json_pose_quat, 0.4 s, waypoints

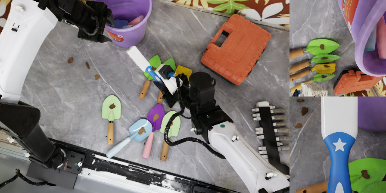R 347 7 125, 40 77 -50, 89 -46 0, 22. L 428 188 228, 25 -37 -89, 96 -4 29, 46. Camera 146 3 756, 21 6 -98, 25 -97 0
{"right": {"position": [0.347, 0.007, 0.125], "rotation": [0.259, -0.738, -0.451, -0.429], "gripper": 0.022}, "left": {"position": [0.428, 0.188, 0.228], "rotation": [0.229, 0.720, 0.655, -0.032], "gripper": 0.046}}

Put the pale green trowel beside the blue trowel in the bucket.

{"right": {"rotation": [0.260, -0.739, -0.451, -0.429], "gripper": 0.000}, "left": {"position": [0.316, 0.172, 0.188], "rotation": [0.139, 0.846, 0.498, 0.133], "gripper": 0.047}}
